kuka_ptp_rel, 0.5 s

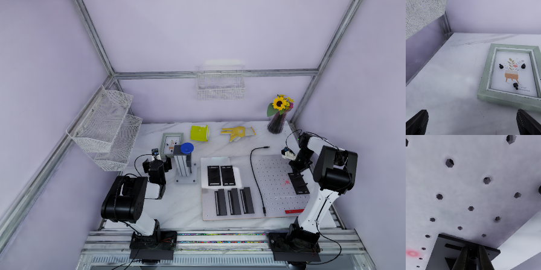R joints -18 117 82 -60 5 -46, 330 -424 31, -12 -5 -99, 48 -88 -1, 8. L joints -2 91 19 52 -21 0, 375 347 95, 89 32 -33, 29 -95 -12, 95. Camera -117 64 879, 65 3 -76, 2 -100 -3

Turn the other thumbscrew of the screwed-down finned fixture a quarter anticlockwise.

R: PTP_REL {A1 0.58, A2 -2.30, A3 -3.35, A4 3.33, A5 1.10, A6 -20.27}
R: GRIP(0.0)
